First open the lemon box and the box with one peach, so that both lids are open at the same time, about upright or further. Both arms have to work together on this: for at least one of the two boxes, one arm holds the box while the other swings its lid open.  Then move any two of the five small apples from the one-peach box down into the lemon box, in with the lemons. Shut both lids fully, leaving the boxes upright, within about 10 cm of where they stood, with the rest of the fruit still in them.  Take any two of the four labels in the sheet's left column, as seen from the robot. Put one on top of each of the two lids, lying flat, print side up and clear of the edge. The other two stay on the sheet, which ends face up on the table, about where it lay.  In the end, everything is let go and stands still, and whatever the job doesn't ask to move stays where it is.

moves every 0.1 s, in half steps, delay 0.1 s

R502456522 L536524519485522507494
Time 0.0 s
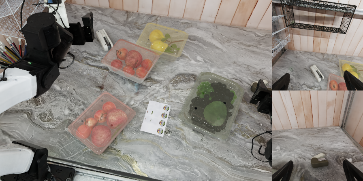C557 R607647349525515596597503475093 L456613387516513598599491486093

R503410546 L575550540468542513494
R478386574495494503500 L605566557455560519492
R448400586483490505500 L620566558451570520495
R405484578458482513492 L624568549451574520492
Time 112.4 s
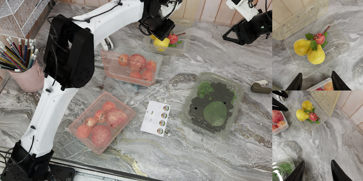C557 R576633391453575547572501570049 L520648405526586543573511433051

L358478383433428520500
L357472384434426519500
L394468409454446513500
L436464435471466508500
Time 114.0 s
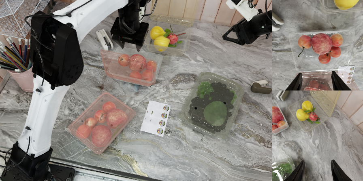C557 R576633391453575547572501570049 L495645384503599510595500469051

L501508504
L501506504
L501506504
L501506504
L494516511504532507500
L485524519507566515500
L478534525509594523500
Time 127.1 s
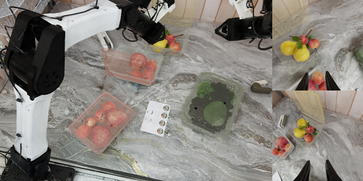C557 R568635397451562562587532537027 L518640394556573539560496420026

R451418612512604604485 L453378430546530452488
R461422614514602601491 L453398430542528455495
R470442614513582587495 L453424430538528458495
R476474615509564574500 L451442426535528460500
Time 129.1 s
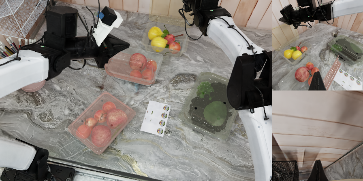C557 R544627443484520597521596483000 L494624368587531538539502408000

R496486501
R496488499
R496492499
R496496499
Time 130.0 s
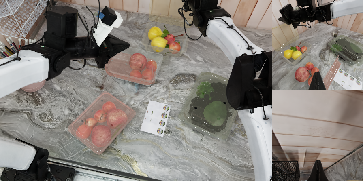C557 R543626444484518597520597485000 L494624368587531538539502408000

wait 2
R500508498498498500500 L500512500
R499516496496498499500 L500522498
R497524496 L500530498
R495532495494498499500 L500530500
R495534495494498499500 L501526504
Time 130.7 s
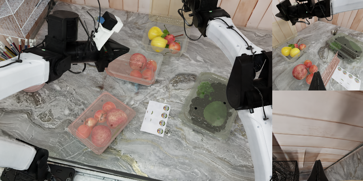C557 R543628443484519597520597485000 L494628366587533537539500408000

R493536493494498499500 L501526504
R491538485487498498500 L503518514
R489540478481498496500 L504520522
R487542464473498495500 L509520533
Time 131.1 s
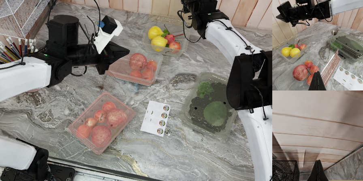C557 R543629443483517597520597486000 L494629367587530538539503408000

R487528454470500494500 L510520541495500503500
R489512447470500494500 L511522547491500506500
R491484447477502496500 L511526547489500508500
R496470448479504498500 L511526545490500510500
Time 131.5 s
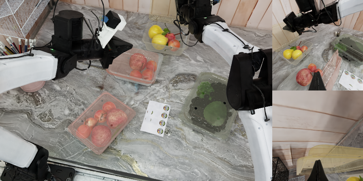C557 R539639438483533593524593471000 L497629373587530538539504408000

R500472447477504496500 L509526545490500512500
R501484445475504497500 L507526546490500512500
R501498443473504495500 L507526547490498512500
R500514437466504494500 L507526547492498512500
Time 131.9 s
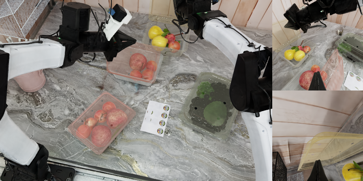C557 R537637432483542589526589463000 L499631380587534537538502408000

R497520433464504495500 L507526547495498513500
R501522424462504493500 L509532553495498513500
R506518419462504493500 L509538557495498513500
R507520421462504493500 L509546557495500513500
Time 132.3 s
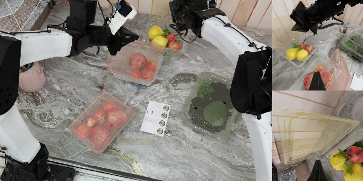C557 R535642424484556581529581449000 L501634387585539536538501408000

R506524427462506493500 L511552555495500515500
R506530436464506493500 L510556551495500515500
R504532440464506493500 L507558547495498515500
R504530450476504494500 L507562544496500513500
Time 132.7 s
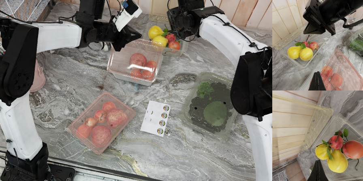C557 R534647415486570570531570436000 L503641395582545535539501408000

R506542456483504495500 L508564539496500513500
R509552462487506496500 L509564537500500508500
R509532472493506497500 L509564533
R507498486502506502500 L508556529
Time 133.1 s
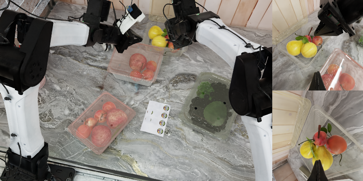C557 R533658409489578561533561428000 L504653400579551533539499408000

R507484493506504501500 L508548529506502501500
R507492495506504501500 L507536525508502500500
R509498494506504501500 L507530523510502498500
R507490495506504501500 L503528516506500501500
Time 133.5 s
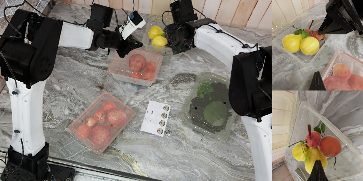C557 R533661409489578562533562428000 L505659402579551533539499408000

R507480495504504501500 L502528510
R505450497504504501500 L499508504
R507428496504504501500 L499490504
R507412496504504501500 L498472502
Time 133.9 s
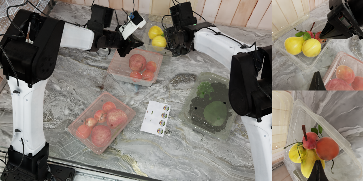C557 R533663408488577562532562429000 L505659403580550534539501408000

R507398496504504501500 L498454502
R509414492 L499454504
R510438488 L501456506
R511460484 L502460508508502498500
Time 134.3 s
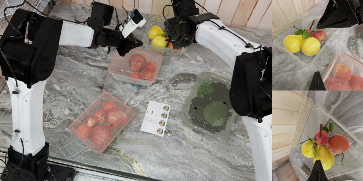C557 R533654410488575564532565430000 L505658402578553532539498408000

R511472484 L502466508508502498500
R509472486 L504466509508502498500
R508470490 L504464511510502498500
R505474495 L504464511510502498500
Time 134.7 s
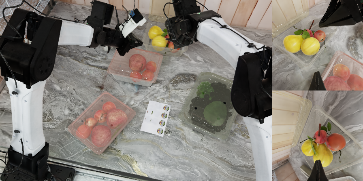C557 R534652409489577563532563429000 L505657402578553532539498408000

R504488497 L501474506508502498500
R502504498 L500488502
R500512498
R500512500 L500506500
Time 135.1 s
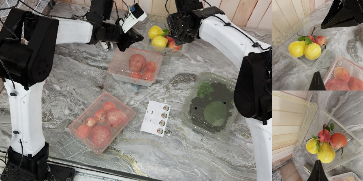C557 R534648408489576565531564430000 L505652404579551534538502408000

R500512500 L500506500
R500512500 L500506500
R500510500 L500504500
R500510500 L500504500
R500510500 L500504500
R500510500 L500504500
R500510500 L500504500
R500510500 L500504500
R500510500 L500504500
R500510500 L500504500
R500508500 L500506500
R500506500 L500506498
R500506500 L500506498
R500506502 L500506498
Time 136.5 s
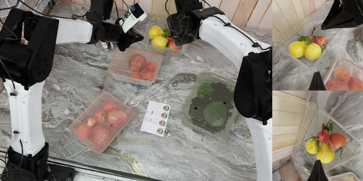C557 R534649408489576564531564429000 L505652404579551534538502408000

R498504502 L500506498
L500506498
L500506500
L500506500
L500506500
L500506500
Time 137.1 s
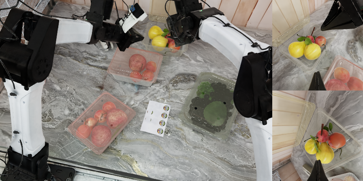C557 R534650408489576564531564429000 L505652404579551534538502407000

R500496500 L500506500
R500494502
R500496500
R500496500
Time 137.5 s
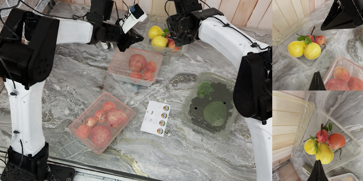C557 R534650408489576564531563429000 L505653403579551533538501407000

R500496500
R500496500
R512478520511504506525 L484468499
R525462542523506514525 L469438500
R534446558532510518540 L450412504502498500514
R542434567537512523527 L435384511505498497506
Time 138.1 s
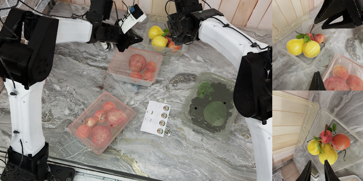C557 R534649411488573568529568432030 L504653403579553531538499407001

R547418572542512526540 L413376522507490496531
R543412573544512528528 L400386528508482498525
R531422571540510527530 L388412531504476499540
R520432571535508524517 L384428531502474500530
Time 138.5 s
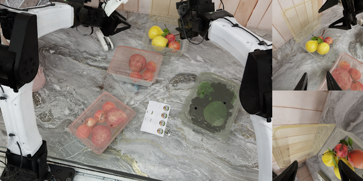C557 R543641422487557581516582445084 L487638410576551540547500412043

R505462568526504517509 L383432536502474500540
R495490566516500511500 L383426538504474499533
R493514556508500509500 L423434522506484499520
R492524553501500506500 L462450504504492499505
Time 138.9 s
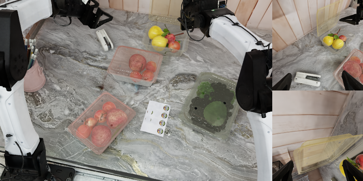C557 R543638431486547587511588454092 L470632417569552550559500419089

R498518531 L494468489
R503510514 L507470486
R508506498 L508466490506502501500
R508498498 L506464491506502501500
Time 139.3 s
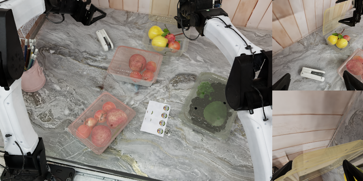C557 R541641436485547587510588454092 L466632417568553551561498421091

R506496501 L505464493508502500500
R506492501 L503468495508502500500
R505492503 L500480500
R500494502 L500496502
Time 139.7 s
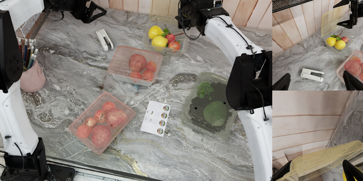C557 R542641436485547587509588453092 L467627416568551552560501420091

R498496500 L500506502
L500508500
L500508500
L500508500
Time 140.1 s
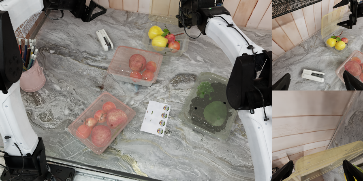C557 R542640436485547587508588454092 L467626417568551552560502420091

L500508500
L500508500
L500508500
L500508500
L500506500
L500508500
R501512496 L500506500
R502520491 L500506500
R504524489 L500506500
R503510485 L500506500
R503510475 L500506500
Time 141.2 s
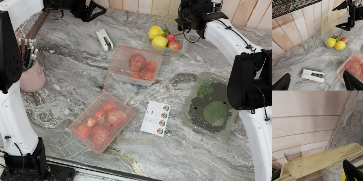C557 R542644436484545588508589456093 L467626417568551552560502420091

R502510469491500496500 L500506500
R499510464487500495500 L500506500
R500510459483500495500 L500506500
R501510453483496485500 L500506500
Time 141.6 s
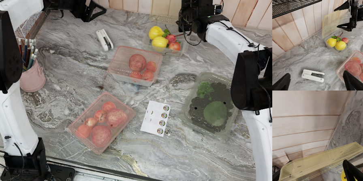C557 R543644434484544588507590457093 L467626417568551552560502420091

R502510447483490475500 L500506500
R503508442484482458500 L500506500
R509508441483474446500 L500506500
R513508442484464430500 L500506500
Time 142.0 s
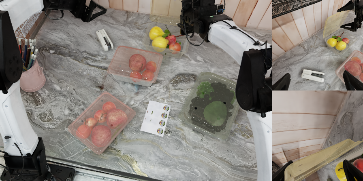C557 R543643429484548586517587454093 L467626417568551552560502420091

R517506444484456420500
R518506445484448411500
R520506447484442407500
R518512447482440412500
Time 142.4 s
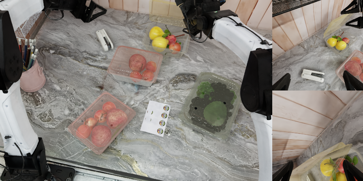C557 R545642423486557581558571460093 L467627417568551552560502420091

R514510446482442418500
R510506449485442425500
R507496456490442431500
R504494456493450446500
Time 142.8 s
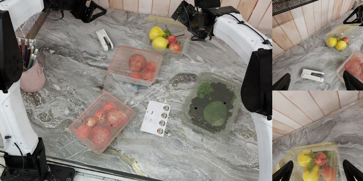C557 R546647418487569571585544472093 L467627416568551552560501420091

R500494457494460458500
R498496460496468468500
R496498460495472473500
R493498465496476478500
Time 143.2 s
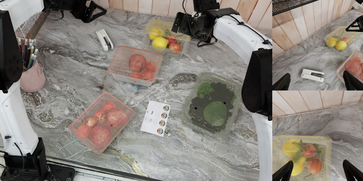C557 R547652413489575565596525487093 L467627416568551552560501420091

R489498467496480482500
R490500471500486488500
R493500473502490491500
R492496481507494495500
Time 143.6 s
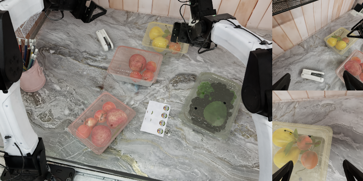C557 R546658409489579561598518494093 L467627416568551552560501420091

R493504483503494495500
R495512487501496494500
R495520485499496494500
R496520482496496493500
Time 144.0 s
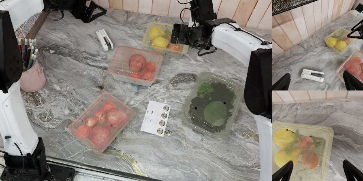C557 R546658409488576564598519496093 L467627416568551552560501420091

R498520480493496493500
R500498478490496492500
R500478478490496492500
R500458478490496492500
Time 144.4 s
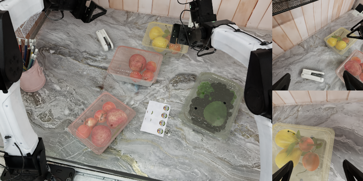C557 R546658409488575565598519496093 L467627416568551552560501420091

R500438480493496493500
R497442486497498495500
R498448490
R498460492
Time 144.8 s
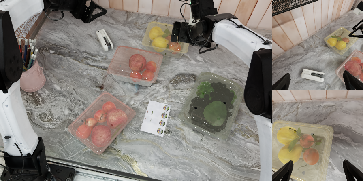C557 R546655408489578561598517496093 L467627417568551552560501420091

R497462495
R498458498505498497500
R496456501508498498500
R496458501508498498500
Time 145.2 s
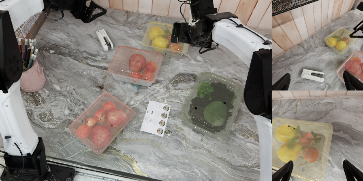C557 R546655406489580560599516496093 L467627417568551552560501420091

R498464500508498498500
R500472502
R500486502
hold
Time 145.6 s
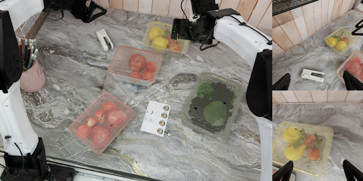C557 R545650406489577562599516498093 L467627417568551552560501420091

R500508502
R500508500
R500508500
R500508500
R500508500
R500508500
R500506500
R500506500
R500506500
R488488470490514502491
R477470437482526504491
R460462400471538506485
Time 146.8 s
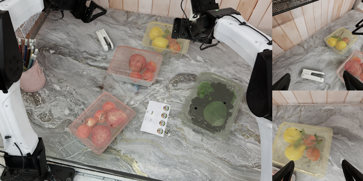C557 R545650405491578561599515496087 L467627417568551552560501420091

R451444377467546509490
R449448359459554510484
R453470346453562511489
R459494333445566509484
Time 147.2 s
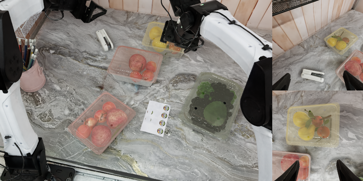C557 R533643390496586550596517478067 L467627417568551552560501420091

R461510324438568508489
R460510322436568507483
R457514323436570507489
R458538329434566507486
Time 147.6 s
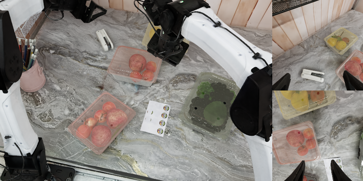C557 R521640368500595530585516450046 L467627417568551552560501420091

R461566336434562505491
R479592374447548500495
R492606408462534495500
R499602445477522496500
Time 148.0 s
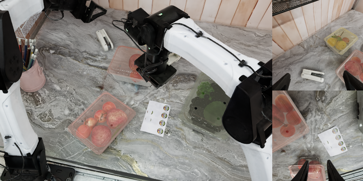C557 R514648348501600506570503429034 L467627417568551552560501420091

R494588471490514500500
R493552485496510503500
R494526491498508502500
R496506491498506502500
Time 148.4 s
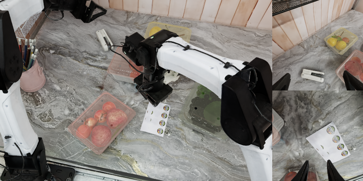C557 R513661344502600501566499425034 L467627417568551552560501420091

R504502487494504499500
R508502480491504498500
R510500480491504496500
R512500479491504496500
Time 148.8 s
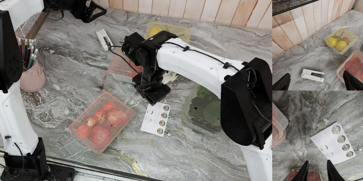C557 R512662345500600503565502424034 L467627417568551552560501420091

R511500482493502495500
R507500486495500497500
R504498491
R502496498
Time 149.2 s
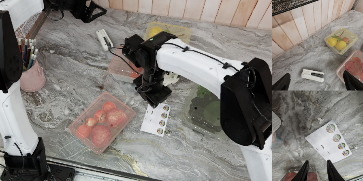C557 R513662343502600499564498424034 L467627417568551552560501420091

R500494500
R500496502
R500498502
R500500502
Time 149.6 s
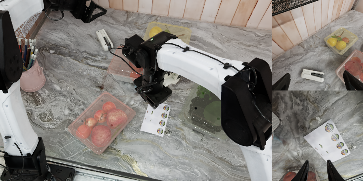C557 R513662342502600499565498424034 L467627417568551552560501420091

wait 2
R499502504
R499500504
R499500504
R498512502
R500526500
R502536498
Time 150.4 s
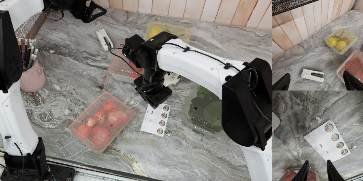C557 R513662342502600499565498424034 L467627417568551552560501420091

R500540498
R496536503
R495538503
R496536503
